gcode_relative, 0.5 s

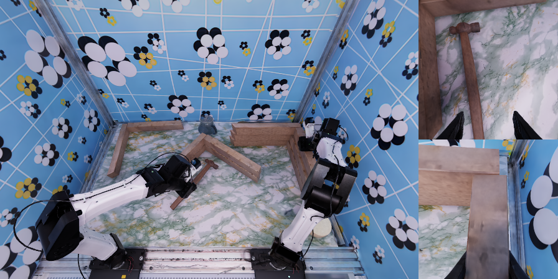R 463 -499 145, 63 -3 -78, 2 -100 5, 35. L 258 36 131, 38 -39 -84, -72 -69 0, 56. Camera -118 -59 882, 64 1 -77, 1 -100 -1

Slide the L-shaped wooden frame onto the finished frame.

T1 G91 G1 X2.2 Y-0.5 Z43.6 A0.1 B1.6 C0.5 S0.0
T2 G91 G1 X0.0 Y0.0 Z0.0 A0.0 B0.0 C0.0 S56.5
